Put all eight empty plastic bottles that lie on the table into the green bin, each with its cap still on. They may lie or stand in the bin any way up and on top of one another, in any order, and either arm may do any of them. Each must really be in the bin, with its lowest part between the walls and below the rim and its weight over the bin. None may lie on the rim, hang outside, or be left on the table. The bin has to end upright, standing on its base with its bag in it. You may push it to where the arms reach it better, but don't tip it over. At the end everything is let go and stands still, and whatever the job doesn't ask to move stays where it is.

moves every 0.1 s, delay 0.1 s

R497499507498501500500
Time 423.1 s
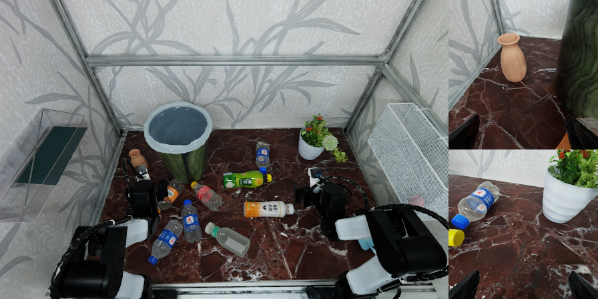C550 R577702377489540591598492515092 L423697373468542585594505533092

R493499515497502501500
R486496532494503502500
R482495545491506503500
R477498556486509503500
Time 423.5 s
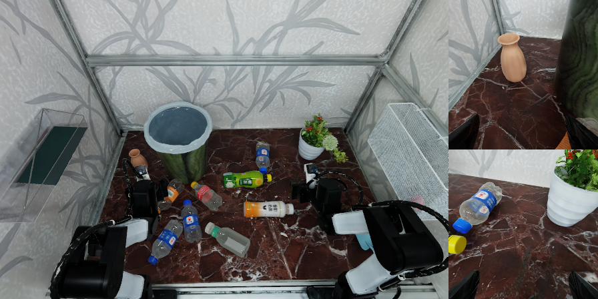C550 R574702383488543590598493516092 L423697373468542585594505533092

R474503559482512503500
R473509556479513503500
R474514550476515502500
R475516539474514501500
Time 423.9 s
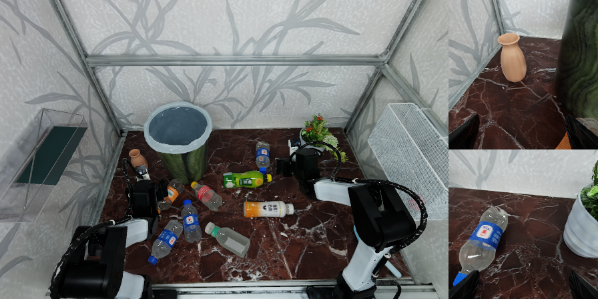C550 R561697405492552585599498511092 L423697373468542585594505533092

R474516531473514501500
R473519516471512500500
R473523505470511500500
R479526494471510498500
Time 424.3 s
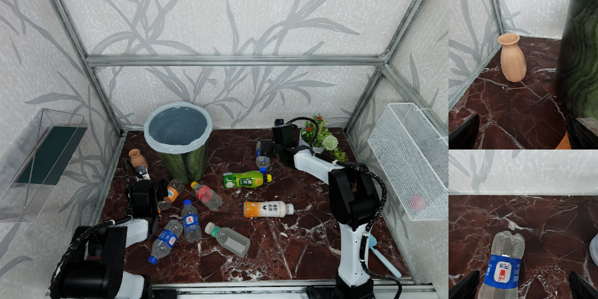C550 R549697420497567574600502503092 L423697373468542585594505533092

R485526488472509497500
R494523484477508497500
R499519484482507497500
R503515484486505497500
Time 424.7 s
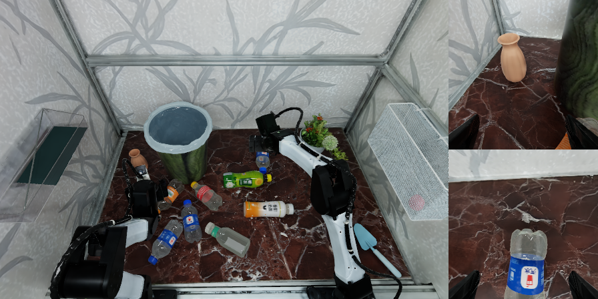C550 R540701422500581559600502497092 L423697373468542585594505533092

R503511489490504497500
R503508492493503497500
R503507494495503498500
R503506495497502498500
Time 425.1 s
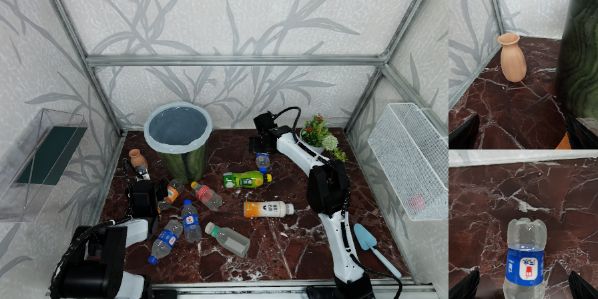C550 R541703419502585552600501495092 L423697373468542585594505533092

R503505497498502498500
R502504498498502498500
R502504498
R502503499
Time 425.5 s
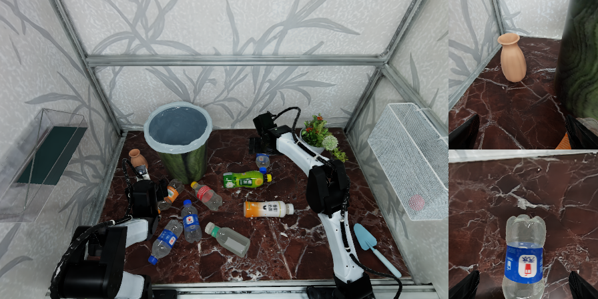C550 R541703419503586551600500494092 L423697373468542585594505533092

R502501499
hold
hold
hold
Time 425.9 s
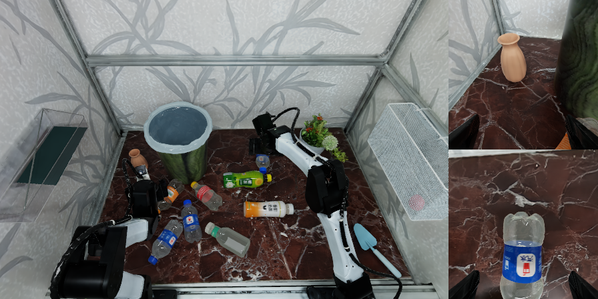C550 R541704418505587550600498493092 L423697373468542585594505533092

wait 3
R499509502501501500500 L508497500501504501500
R499519504502503500500 L516493500502507503500
R499532508502504500500 L534486499503515506500
R499544509502504500500 L549479498505522509500
R500544508 L564470496508530513500
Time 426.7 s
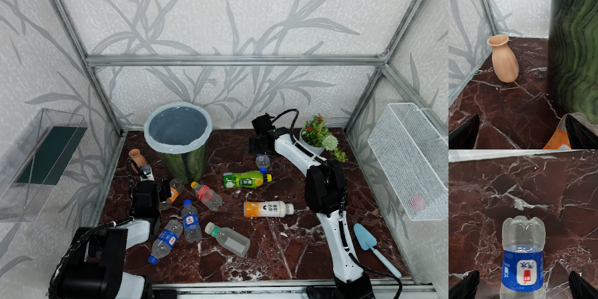C550 R541707420506586551600499490092 L429695373474540588597507525092

R500536507 L572467495510534515500
R500522507 L578466494511537517500
R500513508 L580463494513537517500
R500509506 L580461493514537518475
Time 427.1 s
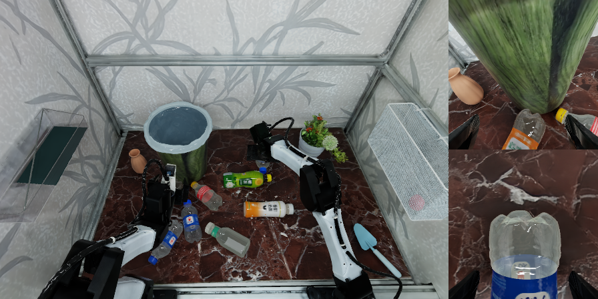C550 R541718421507586550599498489092 L449688372498533594598517496092

R500510504 L581456493516537517475
R500509502501500500485 L578449495518536516486
R500506502501500500485 L576449493518534516500
R501504502501500500491 L564458493516529514500
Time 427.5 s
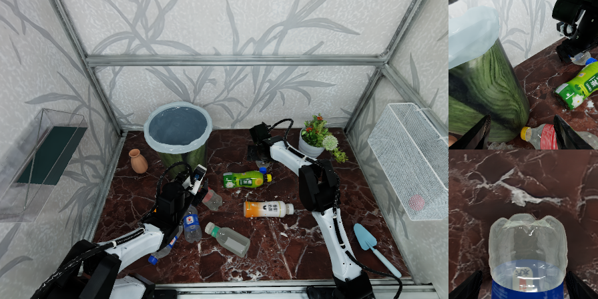C550 R541719422507586551599499489086 L474679370530525592586535463067

R501505501 L555467492514525513500
R501505501500500500476 L539480495510518511500
R501505500500500500476 L529488497507513509500
R501505499499500500486 L520492498505509506500
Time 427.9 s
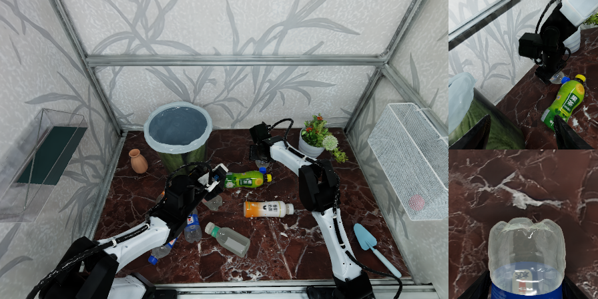C550 R540719423507585552599499489064 L492667368552517584568552448067

R501506498499500500493 L514493499503507504500
R501506497499500500460 L510494500502504502500
R501505497499500499460 L507494500502503501500
R501497495498499500460 L506495500
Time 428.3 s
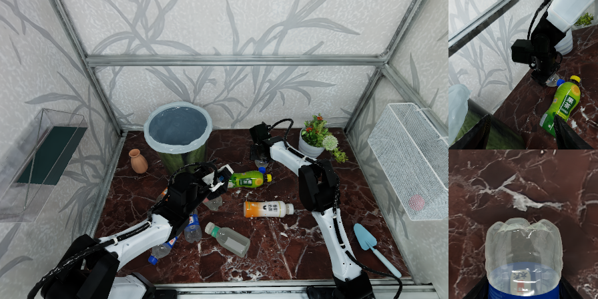C550 R540719424507584554599499489060 L495666368556518581563556445067

R501488493 L505496500
R500479493496500507490 L505496500
R499469493494500515490 L505496500
R492456488491502524490 L504495501
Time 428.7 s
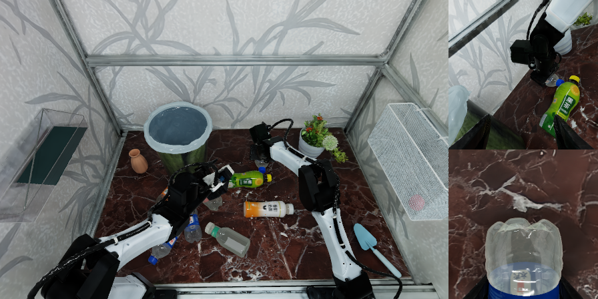C550 R540719423506585553599501488060 L496666368556518581562556445067

R485443484490504530490 L503495501
R468430474489508534490 L501496501
R452418467489511537490 L500498500
R440413459489513537490
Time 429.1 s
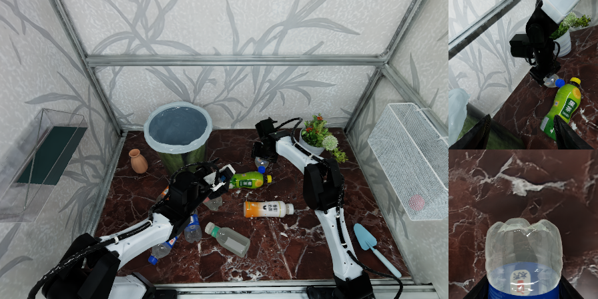C550 R538715419490591541596520479060 L497665368557517580561556445067

R434415453487514537490
R433422450485514534490
R437428452484514532490
R450436460486512527490
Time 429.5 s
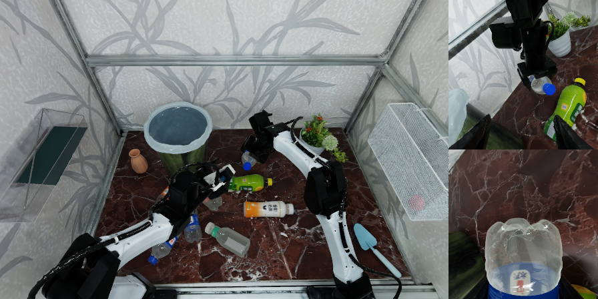C550 R520700407469590532582542462060 L497665368557517580561556444067

R461440465488511523490
R472445474492508519490
R480447481496506516490
R486449487499504513490
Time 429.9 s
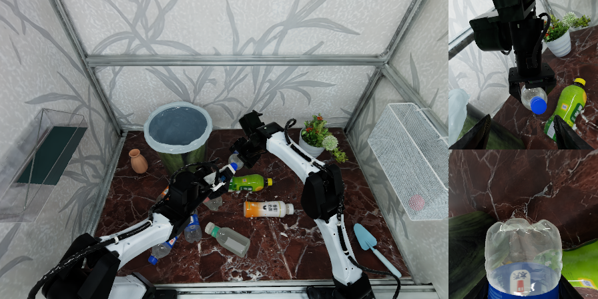C550 R509694398458588523570548446060 L497665368557517580561556445067

R489453489500502510490
R492457491502501508490
R493459492503499507490
R494461492503498507490
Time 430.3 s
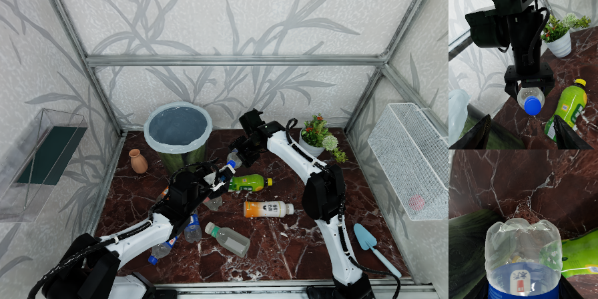C550 R507692397455586523565549441060 L497665368557517580561557445067

R494461493504498507490
R495461493504498506490
R495461494504498506490
R496464494504498506490
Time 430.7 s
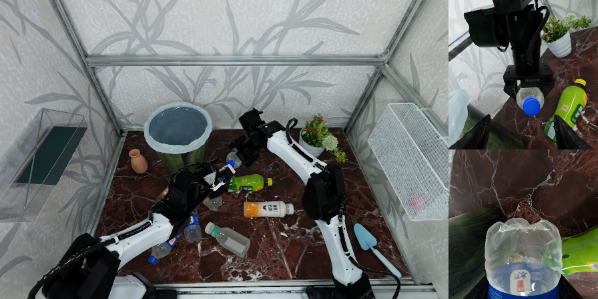C550 R507690396454586523564550441060 L497665368557517580561557445067

R496472496503498504490
R497485498502499502490
R498499500
R500508499
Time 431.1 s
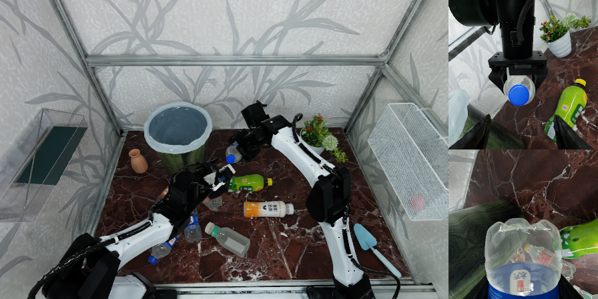C550 R506680395449582526562556445060 L497665368557517580561557445067

R501509500
R502509500
R501508501
R501508500
R501507501
R501507501
R501506501
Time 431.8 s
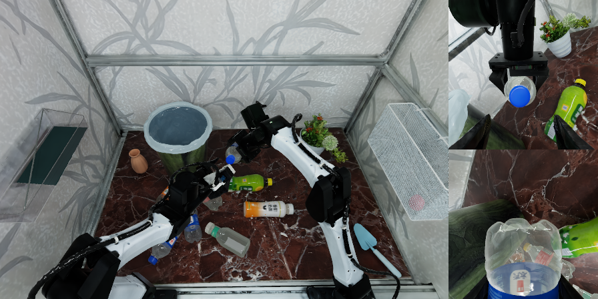C550 R505680395449582525562555444060 L497665368557517580561557445067

R501506501
R501505501
R500502502
R500501502
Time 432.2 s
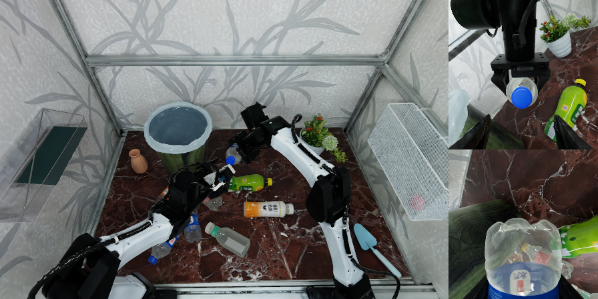C550 R506681394450583524562554444060 L497665368557517580561557445067

R500501502
R500501502
R500501502
R500501502
R499501502
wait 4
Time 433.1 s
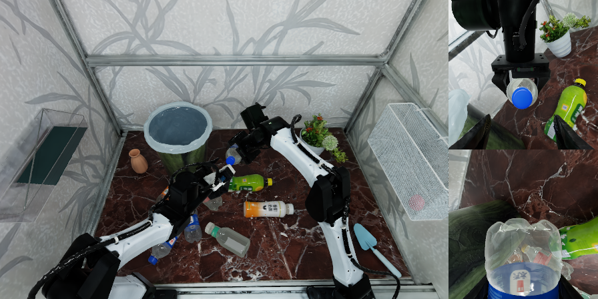C550 R506682395450583524563554444060 L497665368557517580561557445067

R500497501
R500497501
R500497501
R499497500 L505501507
R499497500 L509502514
R500498500 L514503522
L518501527
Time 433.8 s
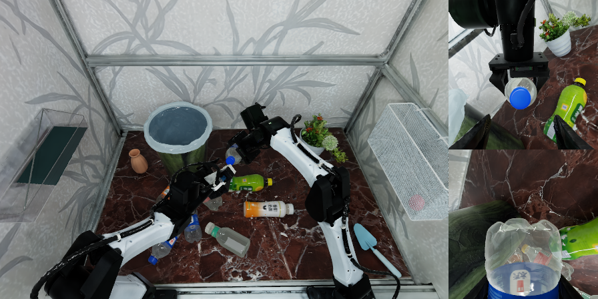C550 R506682395450583525563554444060 L498667369557518580561556444067

L517496525
L515493521503500498500
L512492516503500498500
L510492513
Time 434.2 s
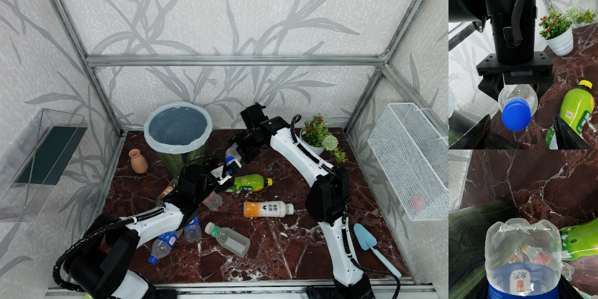C550 R506682395450583525562554444060 L502669376557519580561556444067

L509493510
L508494509
L507495507501500499481
L506496505501501500481
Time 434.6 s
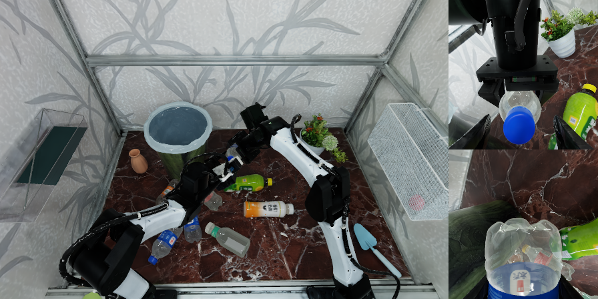C550 R505682395450583525563554444060 L503668378557518580561556444063

R500499499500500500504 L506495504501501500490
L505496504
L505496505501500499477
R500499500500500500490 L504498503500500500477
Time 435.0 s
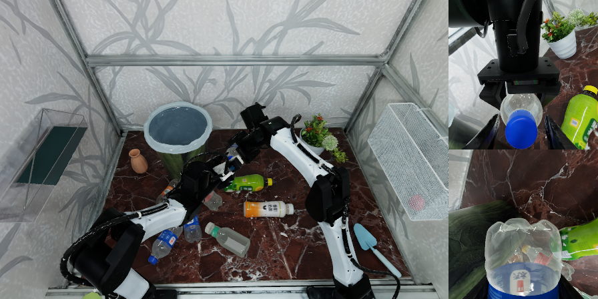C550 R505682395450583525563554444060 L503667378557517580561557445044

L503501502500500500487
R500500499499500501504
R500500499499500501532 L501500501500500500471
R499500498499500501532 L501500500500500500471
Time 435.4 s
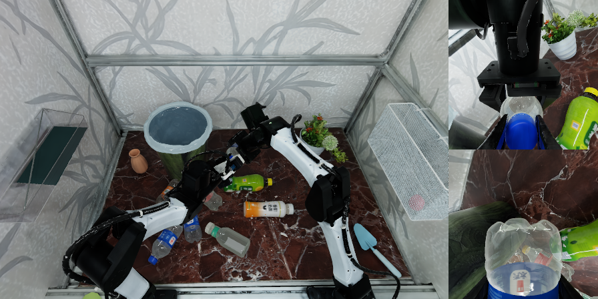C550 R506682396450583525562555444065 L504667379558517580561557444029

R499500498499500501520 L500500500500500500471
hold
R504491496
R510483494
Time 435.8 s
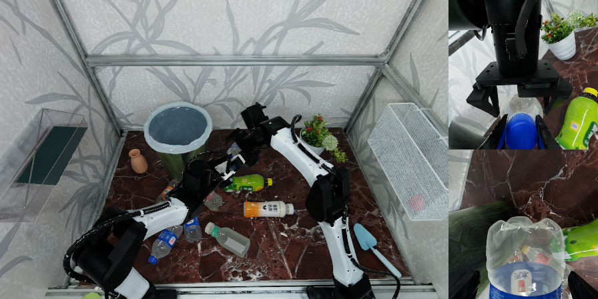C550 R506682395450583525562554444090 L505667379558517580561557444029

R519468490502498498500
R526454485505495496500
R537445485513487490500
R545443486519480484500
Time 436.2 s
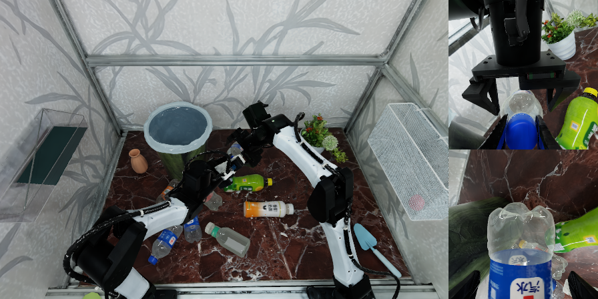C550 R508677392451584523566553447090 L505667379558517580561557444029

R551458482520472479500
R554475478518466475500
R554500471513461473500
R554517466509456472500
